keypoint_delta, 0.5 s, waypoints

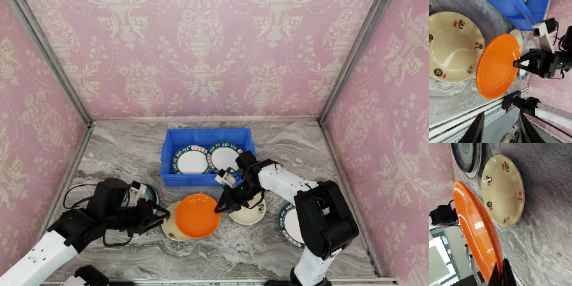R 8 785 349, -73 63 -26, 60 78 20, 4. L -158 704 291, 72 63 27, 60 -77 21, 40. Camera 887, 0 78 63, 100 1 0

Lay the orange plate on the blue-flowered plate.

R500499499502504503497497501 L507566507502497501497504498
